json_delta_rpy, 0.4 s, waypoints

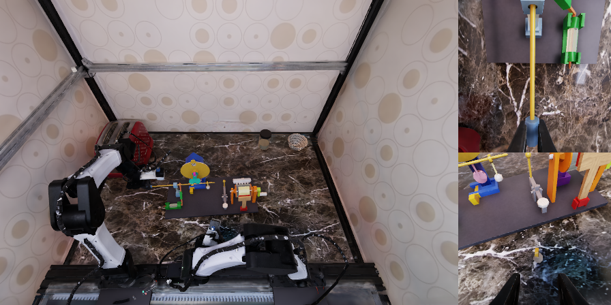R 126 -2 79, 80 -15 -58, -24 -97 -7, 38. L 327 290 108, 2 -25 -97, -100 -7 0, 13. Camera -127 -56 885, 64 -1 -77, -1 -100 0

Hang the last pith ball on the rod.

{"right": {"position": {"x": -7.3, "y": 5.2, "z": -23.6}, "rotation": {"roll": -3.7, "pitch": 2.0, "yaw": -2.3}, "grip": 0.41}, "left": {"position": {"x": 0.1, "y": 0.0, "z": 0.0}, "rotation": {"roll": 0.0, "pitch": 0.0, "yaw": -0.1}, "grip": 0.00}}
